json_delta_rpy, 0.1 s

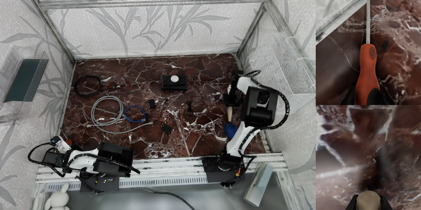R 313 -406 24, -5 -13 -99, -18 -97 14, 26. L 112 461 22, 57 34 -75, 63 -76 14, 29. Camera -144 20 939, 47 -1 -88, -4 -100 -1

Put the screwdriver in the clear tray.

{"right": {"position": {"x": 0.8, "y": 0.8, "z": 3.1}, "grip": 0.00}, "left": {"grip": 0.00}}
